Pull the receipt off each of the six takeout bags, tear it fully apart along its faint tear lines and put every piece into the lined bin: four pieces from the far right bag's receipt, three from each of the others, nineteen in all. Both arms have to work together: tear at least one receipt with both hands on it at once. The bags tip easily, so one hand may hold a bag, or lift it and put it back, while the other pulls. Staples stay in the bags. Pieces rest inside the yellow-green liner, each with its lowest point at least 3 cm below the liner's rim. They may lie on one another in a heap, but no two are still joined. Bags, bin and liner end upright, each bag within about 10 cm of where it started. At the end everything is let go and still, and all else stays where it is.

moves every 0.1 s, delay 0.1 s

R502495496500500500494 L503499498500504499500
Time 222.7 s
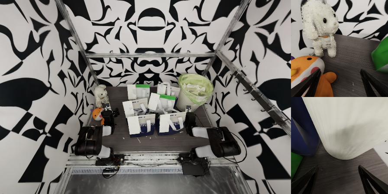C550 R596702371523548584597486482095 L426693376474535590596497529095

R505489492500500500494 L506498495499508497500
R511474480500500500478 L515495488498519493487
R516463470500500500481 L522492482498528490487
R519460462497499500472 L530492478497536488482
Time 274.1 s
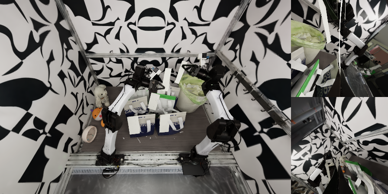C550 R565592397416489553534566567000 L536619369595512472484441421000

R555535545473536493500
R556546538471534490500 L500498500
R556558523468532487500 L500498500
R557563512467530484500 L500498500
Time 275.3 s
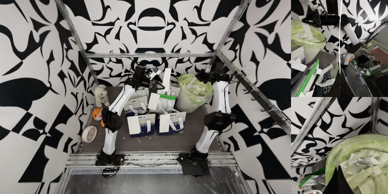C550 R607635416486563576579553470000 L536619369595512472484441421000

R506530500492498497500
R502517499496497499500
R499511499497497501500
R497511499497497502500
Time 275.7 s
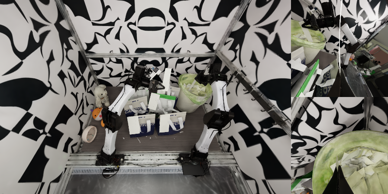C550 R609639416490568573581548467000 L536619370595512472484441421000

R497510499497497502500
R497509500498497502500
R497508501499497502500
R497506501499498502500
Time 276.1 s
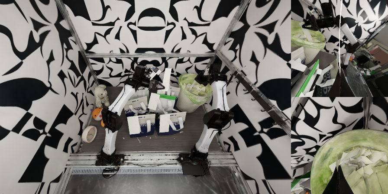C550 R609641416490569572581548466000 L536619370595512472484441421000

R497504501
R497501501
R498499501
hold
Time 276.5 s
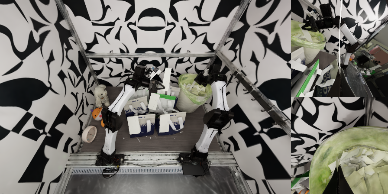C550 R609642416487570571581549467000 L536619369595512472484441421000

R500498501
R500498501
R500498501
hold
hold
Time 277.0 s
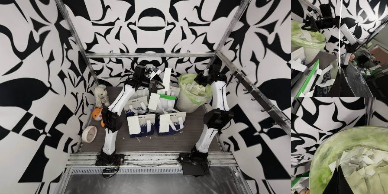C550 R609642416487569571581549467000 L536619369595512472484441421000

hold
hold
R500499499500500500532
R500500499500500500532
R500500499500500500521
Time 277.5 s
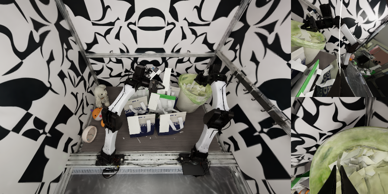C550 R609642416487569571581549467021 L536619369595512472484441421000

hold
R500498499
R500497499
R499496499
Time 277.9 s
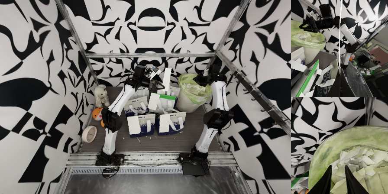C550 R609643416487569571581549467031 L536619369595512472484441421000

R497495499502499501500
R488484493509498504500
R478474488515496507500
R462453484524491512500
R451427487534488514500
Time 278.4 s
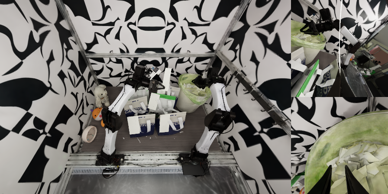C550 R605645412481566572578555470031 L536619369595512472484441421000

R440418494537482517500
R431420499536476518500
R430427498533472518500
R431436491529470517500
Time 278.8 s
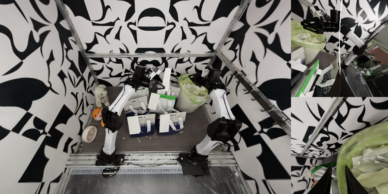C550 R587626411458535584570571505031 L536619369595512472484441421000

R431438476527467515500
R430433464528465514500
R432433450528463511500
R434436440528461509500
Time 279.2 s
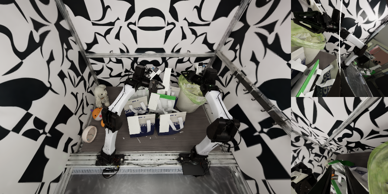C550 R570616407433513573555576536031 L536619369595512472484441421000

R441447433526462506500
R447457430524462503500
R461468440519470501500
R472474450515477500500
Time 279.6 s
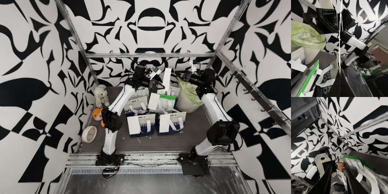C550 R551603389409493541527565571031 L536619369595512472484441421000

R485482466510486500500
R492487478506492500500
R496491486503496500500
R497493490
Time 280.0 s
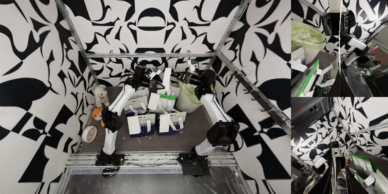C550 R548600382405491530519559579031 L536619369595512472484441421000

R497494492
R498494493
R498495494
R499496496
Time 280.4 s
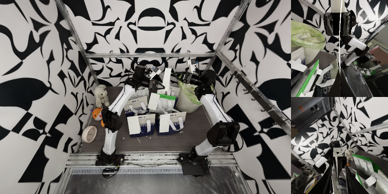C550 R547599381405491529518558579031 L536619369595512472484441421000

R499499499
hold
R500502502
R500502502
R500502502
R500502502
R500501502
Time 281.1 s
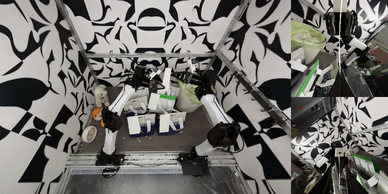C550 R547598380405491528518558579031 L536619369595512472484441421000

hold
hold
hold
hold
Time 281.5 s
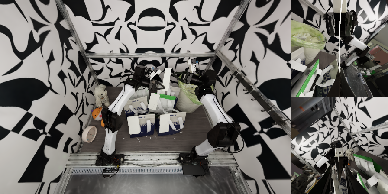C550 R547599380404491528518559579031 L536619369595512472484441421000

R497499502
R494498503
R487497505
R481495509
R480494511
R482497514
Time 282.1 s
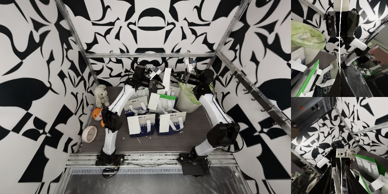C550 R542597380404491526516559579031 L536619369595512472484441421000

R489501514
R495502512500503500500
R499501509501503500469
R501499507501502500469
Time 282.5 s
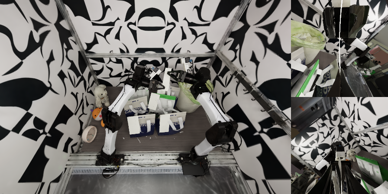C550 R538597381404491527517560578022 L536619369595512472484441421000

R501499506502502500487
R500498504
R500498504
R500498504
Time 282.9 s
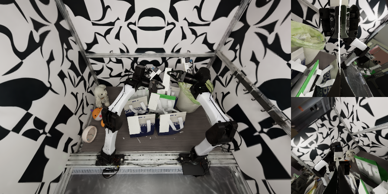C550 R538598382405491529518559578000 L536618370595512472484442420000

R502496503502502503500
R504493503503504506500
R509484508504509512500
R515476514504513518500
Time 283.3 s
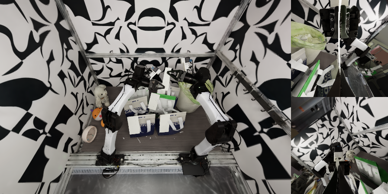C550 R538598383405489529517559579000 L536618370596512473485442420000

R520460523504514517500 L500501498
R524445531505513515500 L501501496
R530442538503515511500 L501503495497502501500
R533455537499514506500 L500502497
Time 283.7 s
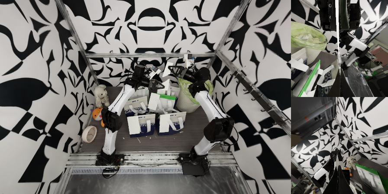C550 R540588389409477536516558580000 L536618370596512474485442420000

R539492540487519502500
R546522547478524499500
R556547549471530496500
R564555544470534493500
